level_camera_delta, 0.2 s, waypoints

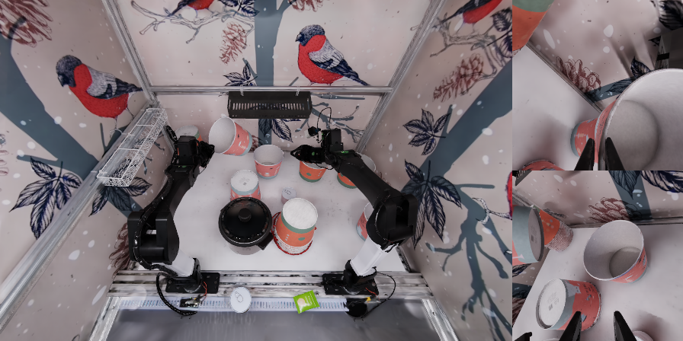R 173 590 613, -63 51 58, 76 56 34, 27. L -202 571 634, 25 35 90, 52 -84 18, 8. Camera 849, 0 75 66, 100 0 0

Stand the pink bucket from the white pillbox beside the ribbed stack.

R536538520511495457501 L454558519476499540497
